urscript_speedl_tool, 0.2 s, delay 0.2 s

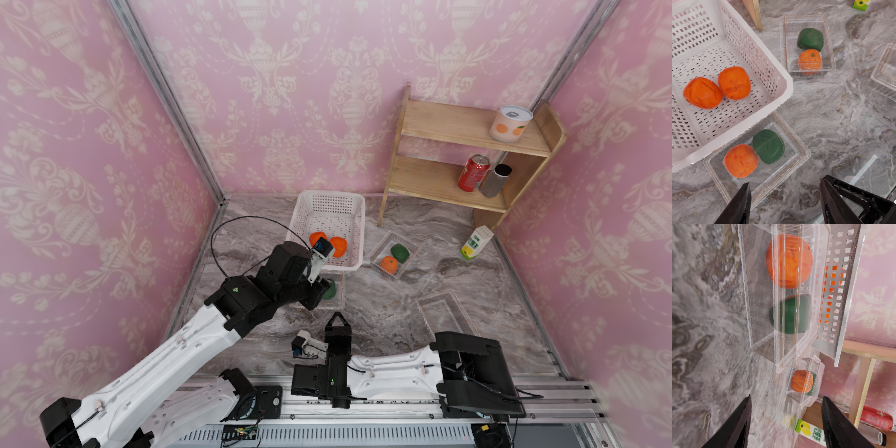R 4 711 224, 0 44 90, 2 -90 44, 52. L -41 567 286, 45 72 53, 76 0 -65, 50. Camera 798, 0 77 63, 100 0 0

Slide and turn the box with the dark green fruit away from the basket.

speedl(in_tool([0.015, -0.018, 0.018, -0.04, -0.03, -0.04]), a=5) # right
rq_move(120) # right
speedl(in_tool([0.000, 0.000, 0.000, 0.00, 0.00, 0.00]), a=5) # left
rq_move(121) # left
